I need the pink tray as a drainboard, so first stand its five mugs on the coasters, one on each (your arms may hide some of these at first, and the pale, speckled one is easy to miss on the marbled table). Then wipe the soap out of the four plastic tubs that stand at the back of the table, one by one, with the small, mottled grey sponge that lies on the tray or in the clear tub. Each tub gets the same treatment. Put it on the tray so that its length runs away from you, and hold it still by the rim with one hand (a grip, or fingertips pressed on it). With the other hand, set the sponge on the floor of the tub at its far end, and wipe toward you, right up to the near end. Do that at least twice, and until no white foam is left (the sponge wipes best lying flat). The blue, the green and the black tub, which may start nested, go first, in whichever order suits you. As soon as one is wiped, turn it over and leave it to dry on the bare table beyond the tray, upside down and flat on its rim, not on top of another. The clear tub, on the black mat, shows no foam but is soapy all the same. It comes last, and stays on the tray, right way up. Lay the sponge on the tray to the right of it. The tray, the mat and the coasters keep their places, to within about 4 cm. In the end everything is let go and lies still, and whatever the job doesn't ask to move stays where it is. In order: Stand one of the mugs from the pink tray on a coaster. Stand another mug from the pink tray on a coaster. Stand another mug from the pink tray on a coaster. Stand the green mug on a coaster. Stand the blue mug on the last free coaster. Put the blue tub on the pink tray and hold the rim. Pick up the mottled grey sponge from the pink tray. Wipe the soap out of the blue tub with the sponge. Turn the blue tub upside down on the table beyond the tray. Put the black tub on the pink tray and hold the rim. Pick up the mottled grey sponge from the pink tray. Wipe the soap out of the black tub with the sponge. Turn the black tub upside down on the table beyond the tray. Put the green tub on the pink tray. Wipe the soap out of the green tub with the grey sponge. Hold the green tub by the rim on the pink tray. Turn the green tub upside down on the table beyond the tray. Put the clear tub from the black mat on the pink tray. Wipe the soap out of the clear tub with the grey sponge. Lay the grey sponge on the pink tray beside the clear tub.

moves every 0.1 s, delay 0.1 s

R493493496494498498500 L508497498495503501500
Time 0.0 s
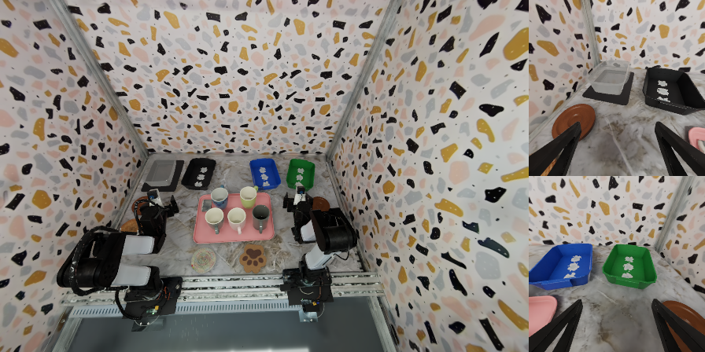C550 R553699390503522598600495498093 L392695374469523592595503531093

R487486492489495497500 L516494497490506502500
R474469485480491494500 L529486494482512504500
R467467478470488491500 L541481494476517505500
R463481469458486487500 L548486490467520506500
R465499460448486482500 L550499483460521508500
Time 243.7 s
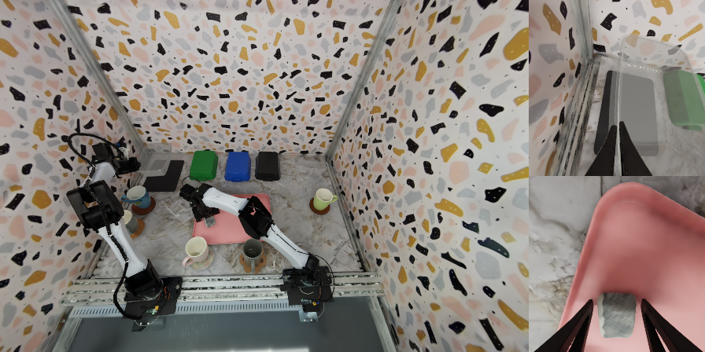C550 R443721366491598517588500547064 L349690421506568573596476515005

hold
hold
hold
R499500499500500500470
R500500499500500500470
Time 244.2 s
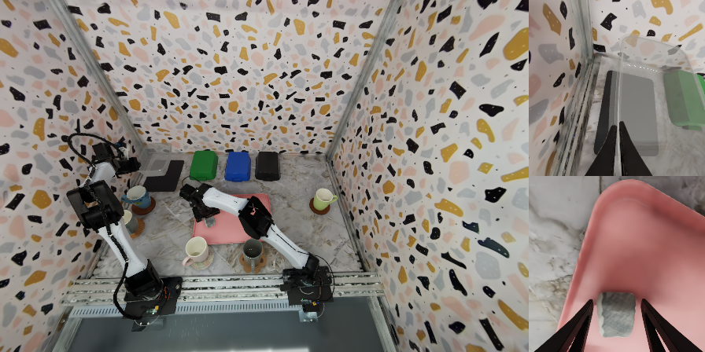C550 R443721366492598517588499547056 L349690421506568573596476515005

R500500500500500500484
R500500500500500500494
R500500500500500500494
R500500500500500500494
R500500500500500500504 L511496493
L522493487
L543482474
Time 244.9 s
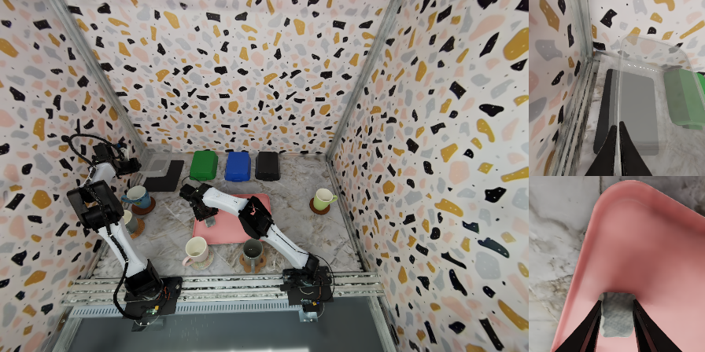C550 R443721366492598517588499547040 L350693419507569572596475515005

L557461470504500503496
R501490500 L563447469508500505496
R501479500 L562445471510499505496
R511465501500502501500 L558458469509497504496
R522455501500503501500 L556474466505496503496
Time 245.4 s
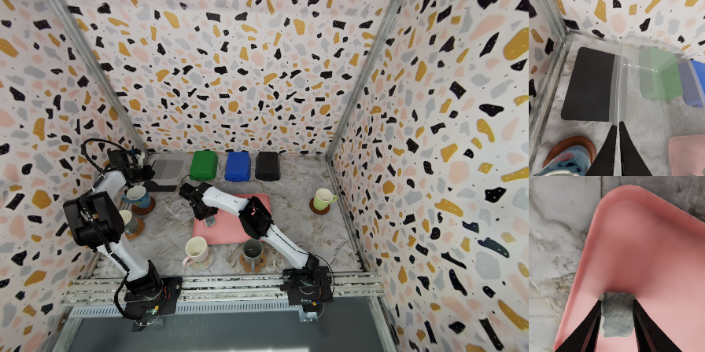C550 R443718366492598517588499547040 L376686404511571570596474511005

R545459501500507500500 L557485464504495503496
R561454506501511502500 L557488465504495503496
R569453512503514505500 L557490465505494502496
R565456517505515508500 L555491466506493502496
R563465517506514508500 L554492466506492502496
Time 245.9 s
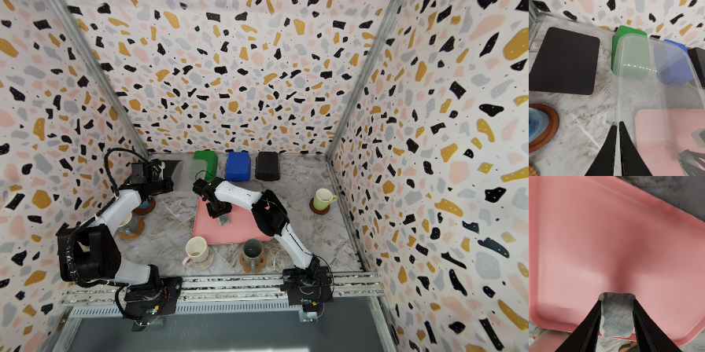C550 R465710365500599513592495539040 L405685386512571569597476508005

R564472514505514507500 L554494466506492502496
R565474512505513506500 L553495467506491501496
R566474512505513505500 L551497466505490501496
R566473512506512505500 L549499466504488500496
R566475511505512504500 L548500465504487501496
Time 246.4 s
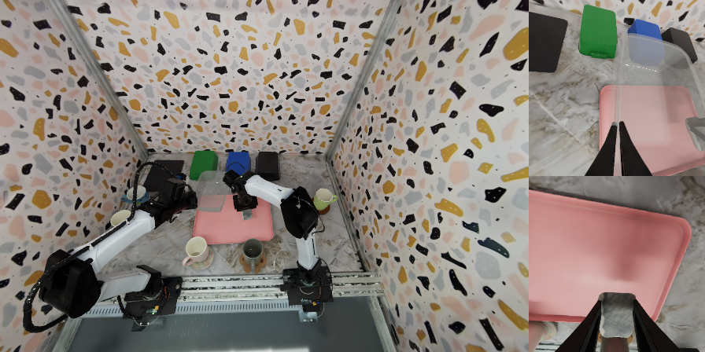C550 R493703368500599514598497520040 L436686368515570570597477502005

R555479508505509504500 L543503466503486501496
R543483506504506503500 L539506468503486501496
R523489502503502502500 L522516481504485502496
R510492500503499502500 L510520493505486501496
R504495498502498502500 L498517504507487500496
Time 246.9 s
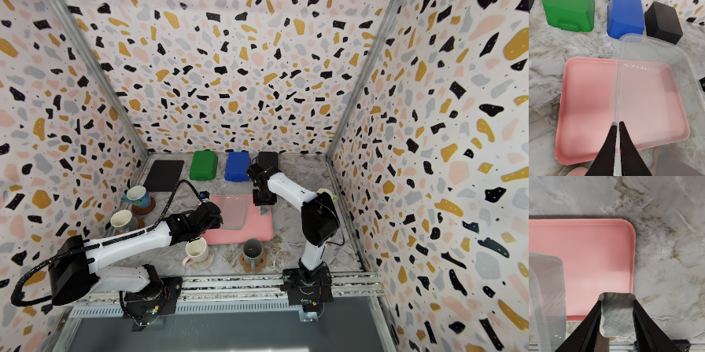C550 R511698371500599517600499507040 L459692352515572568598478502005

R503494498502499502500 L492517509507488500496
R502493499503499502500 L493508509507491500496
R502492500503500502500 L496499510507493500496
R502493500503500502500 L496493509507494500496
R501495501 L496493508507495501496
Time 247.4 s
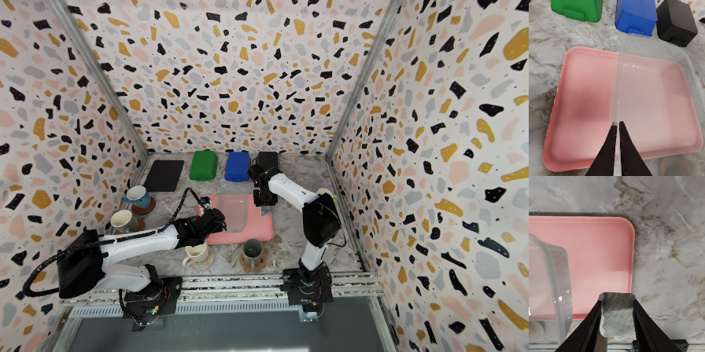C550 R512697371500598518600499509040 L458699352510572569597477509005

L495494507506495502496
L495495507506495502496
L495496506505496502496
R500501501500500500490 L495497505504497502496
L497498503502498502496
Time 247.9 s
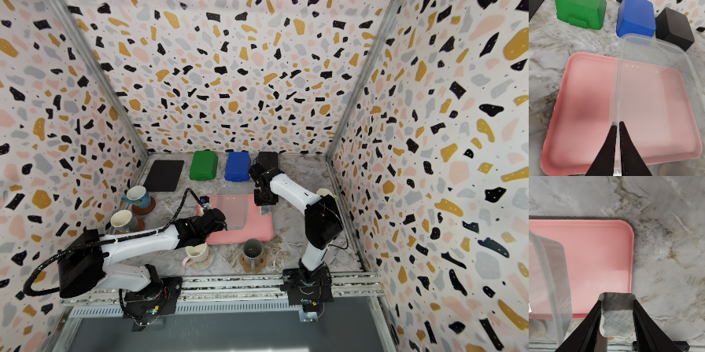C550 R512696371499598519600500509040 L457698353508569572597477511005

R500501500499500500504 L498500501
hold
hold
R499501500499500500490
hold
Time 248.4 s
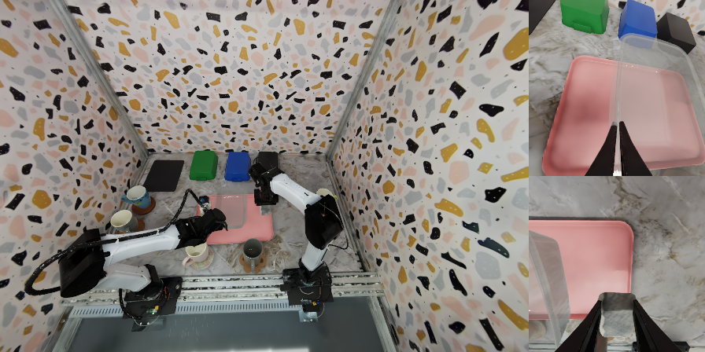C550 R512696371499598519600500508040 L457697354506567574597478512005

R499501500499500500504 L500503501
L500506504
R497501500 L499513508
R495501500499500500490 L499519512
R477499503 L499520511
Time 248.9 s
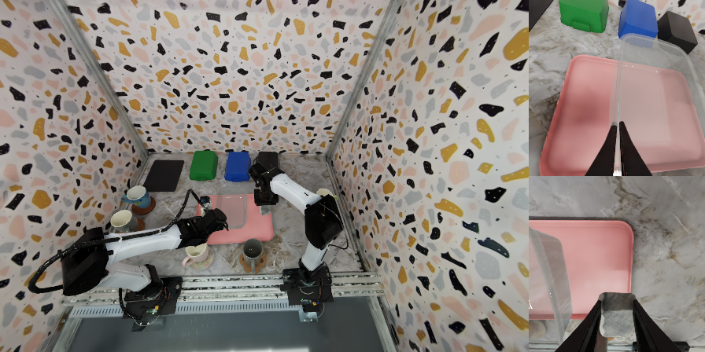C550 R512696371499598519600500508040 L457699355505568574597479512005

R459497506500500500504 L501518508
R439496508 L504512505500503497496
R432496507 L505509503500503497496
R433496507499504499490 L504508502500503497496
R436496507499505498490 L504508502499502498496
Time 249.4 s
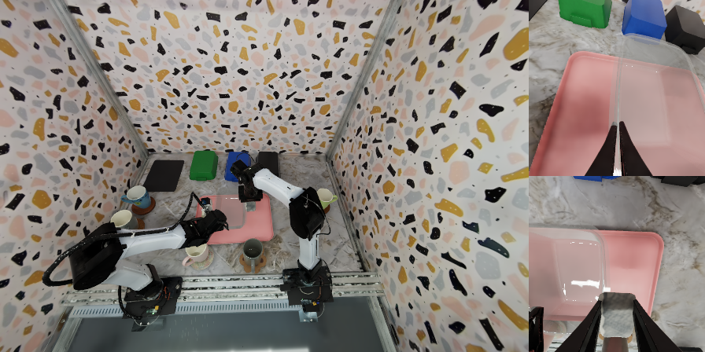C550 R492695375496598519599502512040 L456705357504567574597480513005

R452498504499506497504 L503507501499502498496
R466499500499505496500 L503506501499502498496
R488501496498505495500 L503504500499502498496
R500500497499504495490 L502504500498502498496
R507501497499504495490 L502504500498502499496
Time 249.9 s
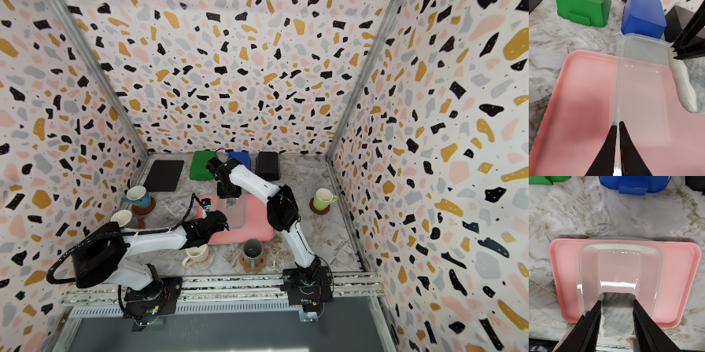C550 R472694377495598519599503511040 L456706357505567575597479513005

R506501498500503496504 L502504500498502499496
R504501500501502497500 L501504500
R503502501501502497500 L501503499
R502502501501502498490
hold
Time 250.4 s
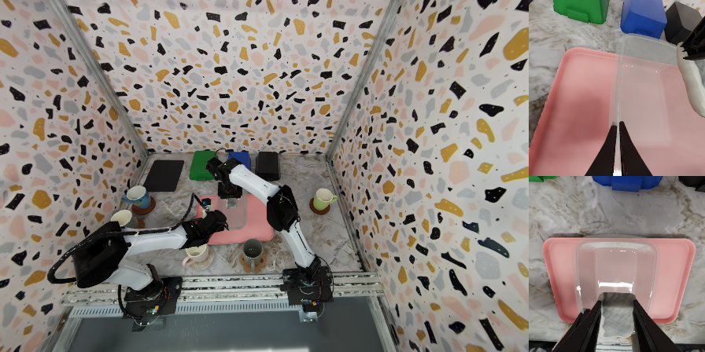C550 R473693377498598518600501508040 L457707357506568573597478512005

R500501499500500499504
hold
hold
R499500500500500500490
L500501500
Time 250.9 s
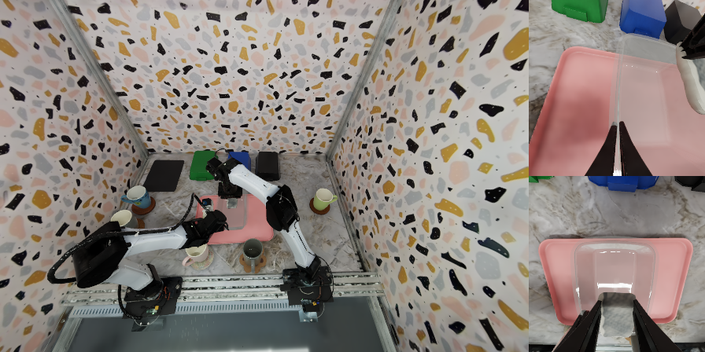C550 R474694377499598518600499507040 L457708357507568573597478511005

R499500500500500500504 L500502500
L500503500
L499504500
R500500500500500500490 L499504500
L499503500
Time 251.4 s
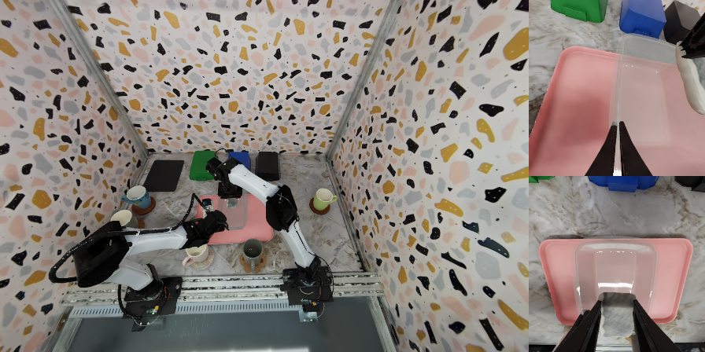C550 R474694377500598518600499507040 L457708357507567574597477511005

R500499500500500500504 L498504499
L498503499
L498503499
R500500500500500500490 L498504498
L498503498
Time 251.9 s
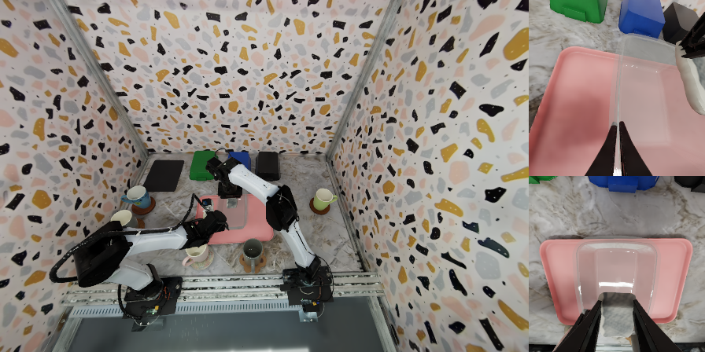C550 R474694377499598518600499507040 L457708358508567574597477511005

R500501500500500500504 L498503499
L498503499
L498503498
R500501500500500500490 L498503498
L498503499
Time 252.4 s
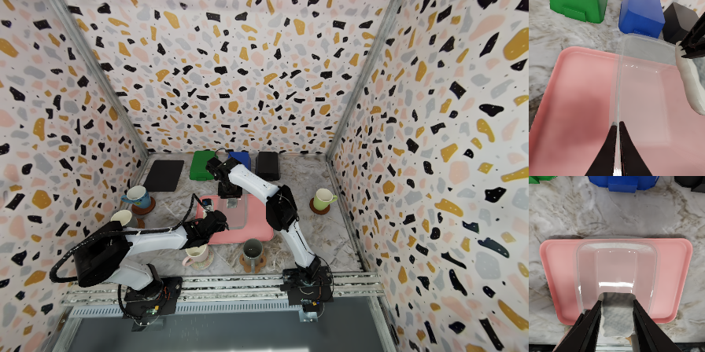C550 R474694377499598518600499507040 L457708358508567574597477511005

R500501500500500500504 L498503499
L498503499
R499513505 L498502498
R499525509500501500490 L498502498
R498547517500502500490 L498501499
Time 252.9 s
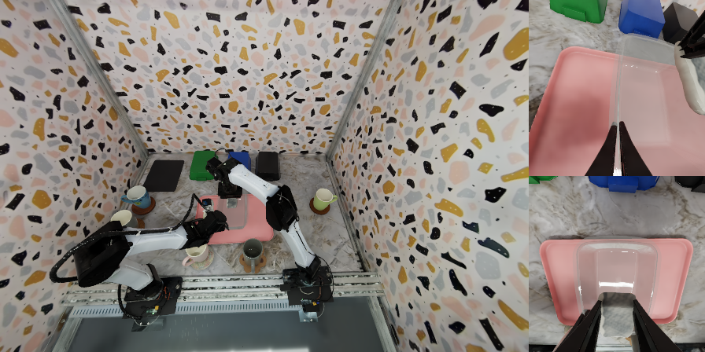C550 R474695377499598519600499507040 L457708358508567574597477511005

R496563524500503500504 L498501498
R496560528501503501500 L498501499
R496550529503502503500 L498501499
R495531522504501504490 L498501499
R495519517504500504490 L498501499
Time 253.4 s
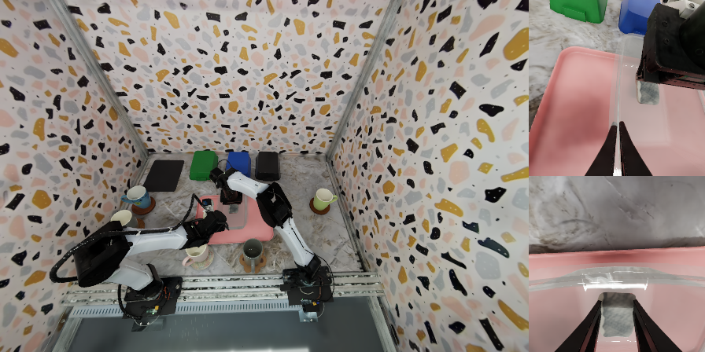C550 R474717383503599516600496504040 L457708358508567574597477511005

R495512511503499503504 L498501499
R498511507 L498501499
R502509505 L498501499
R502508504500499500490 L498501499
R503508504 L498500499
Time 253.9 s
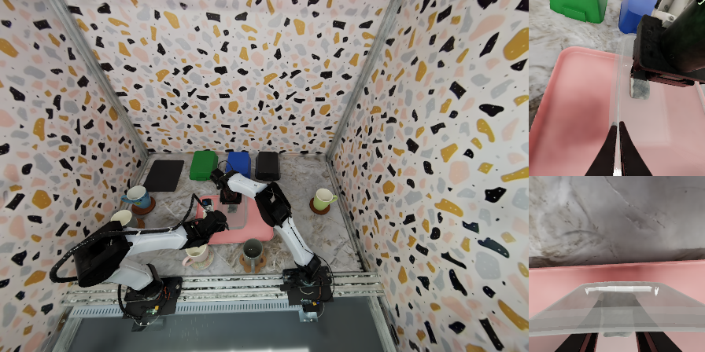C550 R472720385500598519600500503040 L457708358508567574597477511005

R503507503500499500504 L498501499
R503507503 L498501499
R503507503 L498501499
R503506503500499500490 L498500499
R503506502 L499500499
